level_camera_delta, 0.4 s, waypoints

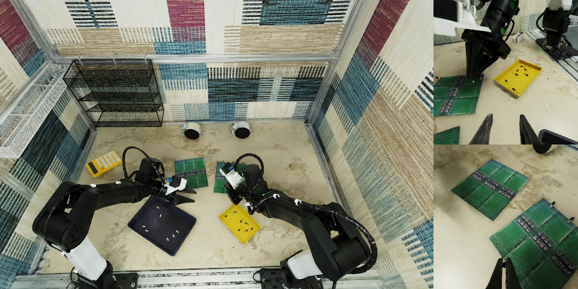R 37 803 447, -55 63 55, 70 -1 72, 4. L -97 770 385, 96 27 -11, -14 8 -99, 30. Camera 884, 0 77 63, 100 1 0

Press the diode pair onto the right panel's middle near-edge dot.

R510518508501510502496 L490502488506505515495
